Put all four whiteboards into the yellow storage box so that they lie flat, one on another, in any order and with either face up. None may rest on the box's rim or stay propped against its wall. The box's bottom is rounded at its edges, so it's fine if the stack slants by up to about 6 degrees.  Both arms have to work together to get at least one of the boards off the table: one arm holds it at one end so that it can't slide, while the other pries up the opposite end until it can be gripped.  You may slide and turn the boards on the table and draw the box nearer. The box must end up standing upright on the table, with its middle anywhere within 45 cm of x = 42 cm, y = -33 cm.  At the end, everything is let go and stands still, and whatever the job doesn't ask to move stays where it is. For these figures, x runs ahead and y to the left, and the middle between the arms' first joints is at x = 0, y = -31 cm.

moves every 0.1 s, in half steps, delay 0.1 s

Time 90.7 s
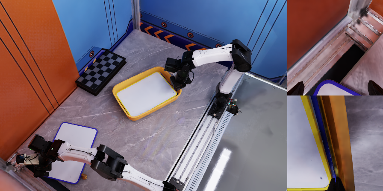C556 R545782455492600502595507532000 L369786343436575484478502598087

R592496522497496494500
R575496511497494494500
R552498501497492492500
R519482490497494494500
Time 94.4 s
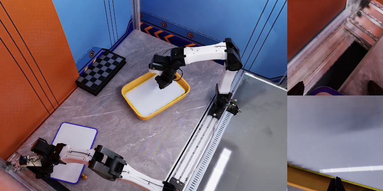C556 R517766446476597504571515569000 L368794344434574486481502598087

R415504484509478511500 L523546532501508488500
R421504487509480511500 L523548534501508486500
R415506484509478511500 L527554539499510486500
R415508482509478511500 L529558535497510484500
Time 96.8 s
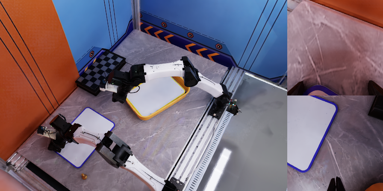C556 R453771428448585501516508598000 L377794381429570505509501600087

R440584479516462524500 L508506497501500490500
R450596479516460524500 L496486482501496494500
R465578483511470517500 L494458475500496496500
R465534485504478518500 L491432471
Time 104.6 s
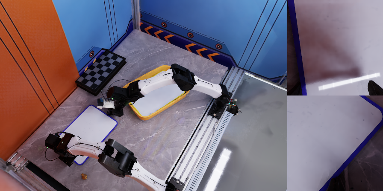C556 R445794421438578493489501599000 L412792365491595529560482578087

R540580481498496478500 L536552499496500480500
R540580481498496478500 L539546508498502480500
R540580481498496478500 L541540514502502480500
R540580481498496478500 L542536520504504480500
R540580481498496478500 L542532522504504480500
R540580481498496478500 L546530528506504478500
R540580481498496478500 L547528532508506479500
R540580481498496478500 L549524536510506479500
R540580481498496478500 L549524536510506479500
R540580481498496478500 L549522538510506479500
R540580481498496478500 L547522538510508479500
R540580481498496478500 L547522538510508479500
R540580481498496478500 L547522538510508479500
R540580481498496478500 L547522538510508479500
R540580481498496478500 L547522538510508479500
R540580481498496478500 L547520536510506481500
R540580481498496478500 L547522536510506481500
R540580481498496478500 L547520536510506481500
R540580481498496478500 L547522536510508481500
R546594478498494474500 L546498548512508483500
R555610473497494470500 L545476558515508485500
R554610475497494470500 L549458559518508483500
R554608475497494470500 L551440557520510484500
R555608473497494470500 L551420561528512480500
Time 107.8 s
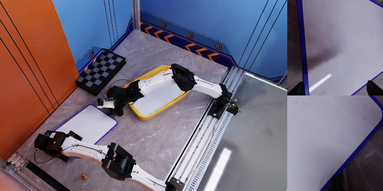C556 R444794422438578494490500600000 L412769366497587550555460573081

R555608471497492470500 L540436546546506474489
R555608471497492470500 L535452537540504475483
R555608471497492470500 L516460524534498483488
R555608471497492470500 L503470516529494489483
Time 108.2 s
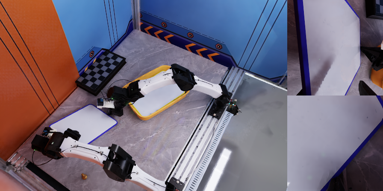C556 R444794422438578494490500600000 L416761371505576565551442563060

R555608471497492470500 L493476509527490492489
R551600472497492472500 L493474511529486493482
R546594474496492474500 L491462513533484495487
R546588480498494474500 L502442522539484493474
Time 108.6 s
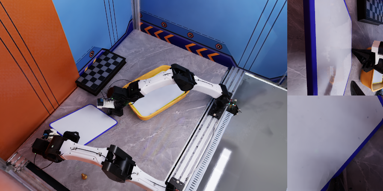C556 R444794422438578494490500600000 L417762373508568573542432559038

R545584486498494474500 L510430527541484492481
R543582488498494474500 L509446515531490493482
R543578488500494474500 L500468502520494498492
R537570489500496478500 L492480497512498501489
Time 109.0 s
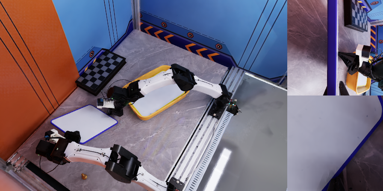C556 R444794422438578494490500600000 L420758375507557582534421552009

R531560491498496482500 L494486495508498503493
R527554488497496484500 L494484495506498503495
R527552490499496484500 L494486495506498505495
R523546490499496486500 L494484495504498504495
R521542490499496488500 L494484495504498504495
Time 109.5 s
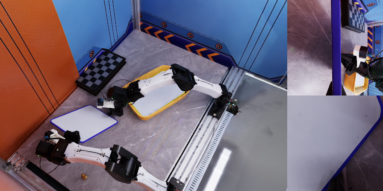C556 R444794422438578494490500600000 L420758376507555583533420550006

R519536492499496488500 L494484495504498504495
R517534491499496490500 L496484498
R517534491499496490500 L498484500
R517534491499496490500 L498484500
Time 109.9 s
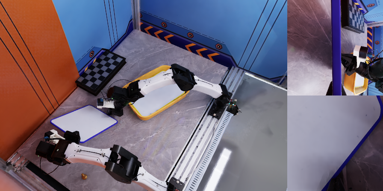C556 R444794422438578494490500600000 L420758376506555583532420550006

R517534491499496490500 L498486500
R517534491499496490500 L498490500
R517534491499496490500 L500492500
R517532491499496490500 L500496502
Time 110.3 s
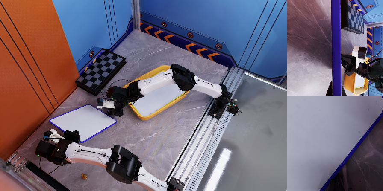C556 R444794422438578494490500599000 L419756375505555584533420550006

R517532493499498490500 L500496502
R517532493499498490500 L500496502
R515532493499498490500 L500496502
R517532493499498490500 L500496502
R514530495499498490500 L500496502
R512530495499498492500 L500496502
R512530495499498492500 L500496502
R512530495499498492500 L500496502
R514530495499498492500 L502496502
R514530495499498492500 L502496502
R514530495499498490500
R516532495499498490500 L502498502
R514530495499498490500
R512530495499498492500
R508496503500500496500 L498480498
R505462508500500502500 L496462496
R509424515 L493434489
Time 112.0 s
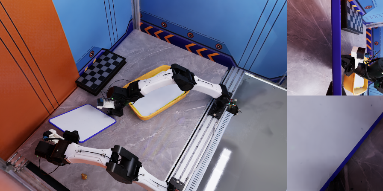C556 R444794421438578493489501599000 L419754375505553584534420549006

R512388519 L493426483
R513370535500510502514 L496466482495500492494
R503352553501520508512 L498520482489498483494
R492362545503520514530 L505562488488498473495
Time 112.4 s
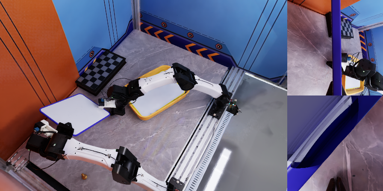C556 R449793421445583491488502599007 L417734374500550587543422545006

R486364571502524520521 L501572494488498477495
R478372564502520524512 L495562493487498485495
R478364584503524528500 L492554495489498489495
R476368570503522528500 L492552495489498489495
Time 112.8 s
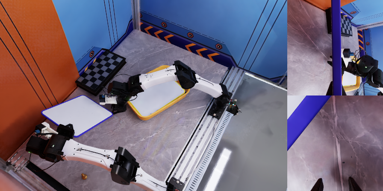C556 R452790426449586493493503600032 L418737374504550587537419545006

R479366580505524529500 L492542495491498493495
R484372595505524529516 L497528494492498497495
R484382585506522527516 L499512494
R487384601508524527509
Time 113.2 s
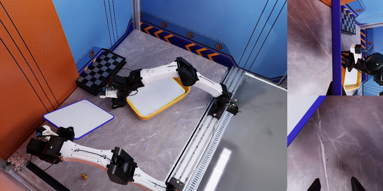C556 R452785433447585496498504600043 L417743373506553585533419548006

R488390607508524525500 L498494500
R494392614508524525514 L508476503
R497394622508524525514 L514458503502502502494
R501398627508524523508 L522442502
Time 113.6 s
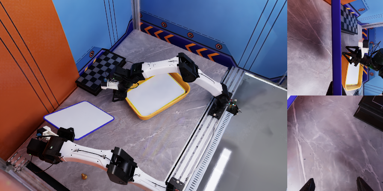C556 R453783445447585500506504600057 L417744373506554584533419549006

R497398622508522523514 L541424508504504500495
R496396616510520525514 L563424512506508497494
R494392612512518525508 L583418515507510495495
R489392583512514527500 L571420512508508499495
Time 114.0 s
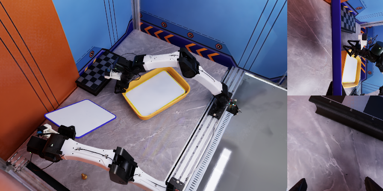C556 R456783462448585506516503599074 L421739373508554584532419550006

R492394588512514525505 L579416515512508499495
R493394598512514525505 L587424516512508497494
R494394610512516525500 L597432521513510493495
R490392595512514525500 L576440521512508495495
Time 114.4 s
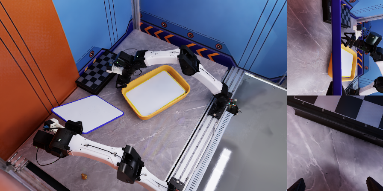C556 R458783472449586508521503598079 L431731375511554584533419548006

R486394595514514527500 L576438525514508495495
R486400595514514525500 L578440527515506493495
R491410604512516523500 L590440530515506491495
R486414585512514521500 L572442526514506495495
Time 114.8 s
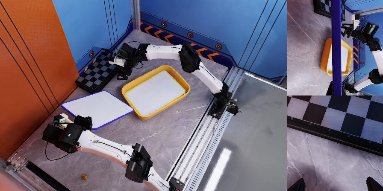C556 R460779483447584512527503596079 L442726378516552584532417546006

R492426596512518519500 L572440530516506497495
R497440600511520515500 L571446536516506497495
R500442610511522515500 L583452541514506495495
R498440592511518515500 L565452536514506497495
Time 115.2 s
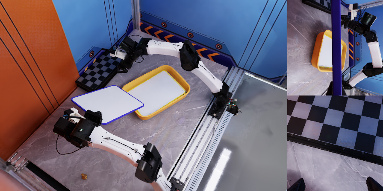C556 R460776494446583516533503594079 L453722382519550584532415543006

R498436568511514515500 L561450540516504497495
R492436543513510515500 L560456544516504497495
R487436531513508515500 L570462552514506495495
R484436527513506517500 L556460543514506499495
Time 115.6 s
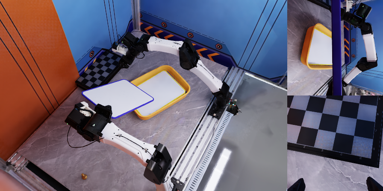C556 R462776502448583518538503592079 L463720388523547585530413540006

R484436527513506517500 L550462547514504501495
R482436526513506517500 L550470553514502499495
R484438527513506517500 L557476561514502499495
R484444523511506515500 L544474550512502501495
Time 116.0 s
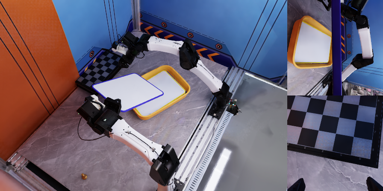C556 R462775502447582519538503592079 L473719396529544585529411536006

R492460517509504511500 L533476553514500503495
R497466512505504507500 L529480559516500503495
R501474508504502504500 L536492567516500503495
R502476502 L531484555514500505494
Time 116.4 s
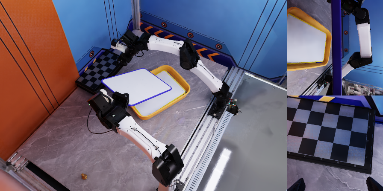C556 R460771504444579523539501592079 L481721404533542585527410534006

R502482498 L523488554516500505495
R502486498 L517494558518500506494
R502492498 L520510568518500504495
L517506556516500505495
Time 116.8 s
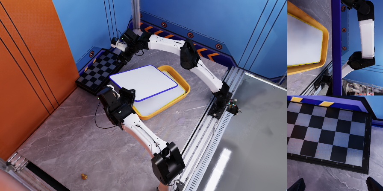C556 R460769504442578524539501592079 L487725412537539584526409531006

R502504498 L509518555516500503494
R502504498 L501534552516500503495
R502504498 L499548554516500501495
R502504498 L500538546514500503495
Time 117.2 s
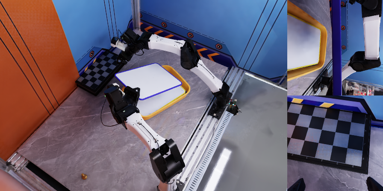C556 R460768504442578524539501592079 L492732418540536584525407528006

R502504498 L499526538516500505494
L493510530517500508495
L490510525517500508494
L492514521516500505495
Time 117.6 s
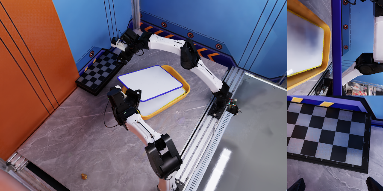C556 R460768504443578524539501592079 L493740422542535584524407527006

L496514520514500503495
L498506518514502503494
L498498518514502503495
L501496516514502505495
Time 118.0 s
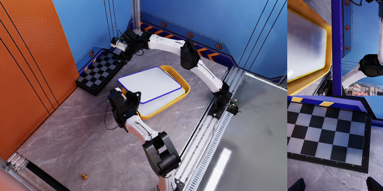C556 R460769504443579524539501592079 L492745423541534584523406526006

L501498514514502503494
L503502514512504503495
L501496514512504503495
L501490512512502503495
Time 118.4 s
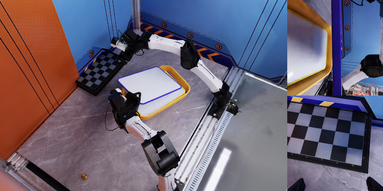C556 R460769504443579524539501592079 L492748423542533585524406525006

L503486510512502503494
L503484510510502503495
L503482510510502503495
L501480510510502503494
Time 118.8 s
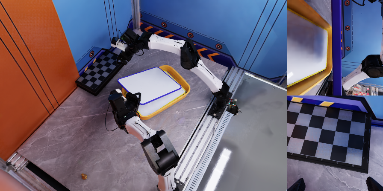C556 R460768504443579524539501592079 L492749424542532585523406524006

L501482510510502503495
L499486508508502503495
L497492506
L498496504
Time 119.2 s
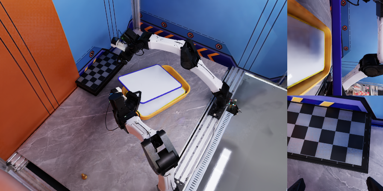C556 R460768504443579524539501592079 L493747425542530586524405521006

hold
hold
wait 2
L507502515498506500494
L516508527496514498494
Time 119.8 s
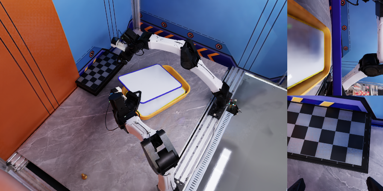C556 R460768504443579524539501592079 L492747425543529586525405520006

L520538528496512498494
L521568516496510498494
L516566501
L516562501
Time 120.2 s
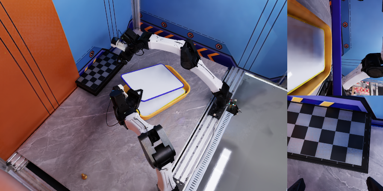C556 R460768504443579524539501592079 L495752430548529583524405520006

L520552506
L525544510
L523544512
L513544509
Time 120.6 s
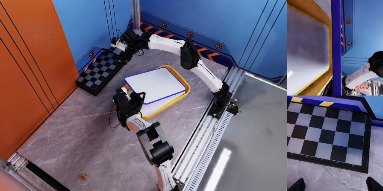C556 R460768504443579524539501592079 L498759431550529581525405519006

L505542507498494502494
L498532502495492506514
L496522498493492509514
L494524495484494521524
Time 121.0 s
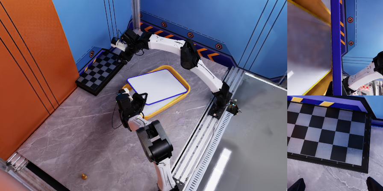C556 R460768504443579524539501592079 L500762432550529581525405518013

L492534495475494534513
L491542493468494543519
L491546489464494549513
L484562476459494551507
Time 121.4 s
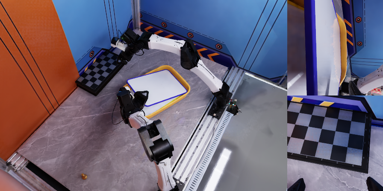C556 R460769504443579524539501592079 L500765434546540579537410524040

L477568468457494552500
L466564459457494552500
L456558452455494554500
L454552450455494554500
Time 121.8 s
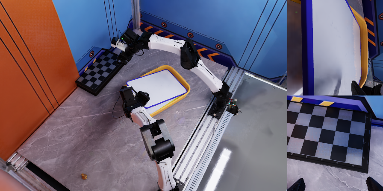C556 R460769504443579524539501592079 L498771433534560573556425536043

L458548450453496554500
L464530451462496539500
L466514449470496525500
L463488446477496514500
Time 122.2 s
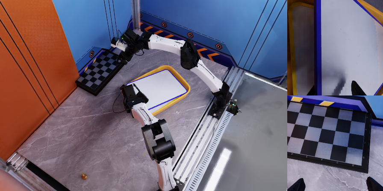C556 R460769504443579524539501592079 L494773430519574564569443545043

L464464449481498510500
L460430450485498509500
L466410451489498507500
L469398443488498505526
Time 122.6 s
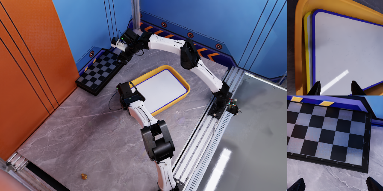C556 R460769504443579524539501592079 L488767428516577562571448547043

L472398435484498501526
L483438438482498498515
L499482442480500496500
L513520445476500496500
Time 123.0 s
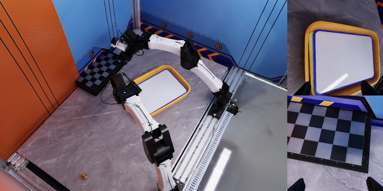C556 R460769504443579524539501592079 L482749427513575565573448545069

L512526453478500496500
L508522461482500498500
L505518462484498499500
L505516468486498499500
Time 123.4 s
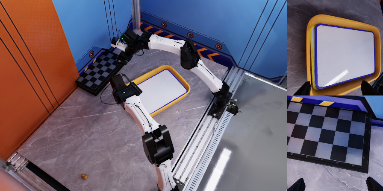C556 R460769504443579524539501592079 L483750424515577562572449547070

L502512472488498499500
L500508482492498501500
L497506490
L494504495
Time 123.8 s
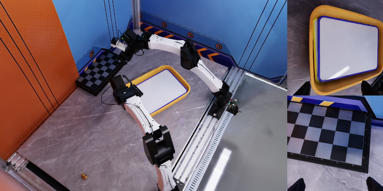C556 R460769504443579524539501592079 L484751421515580558572451549070

L496502500
hold
hold
hold
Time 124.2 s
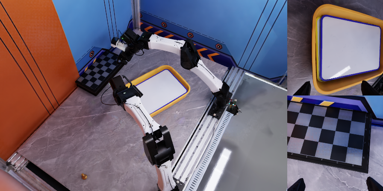C556 R460769504443579524539501592079 L484752420514581557572452550070

hold
hold
hold
hold
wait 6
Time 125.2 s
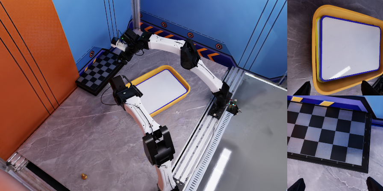C556 R460769504443579524539501592079 L484752420514581557572452550070

done
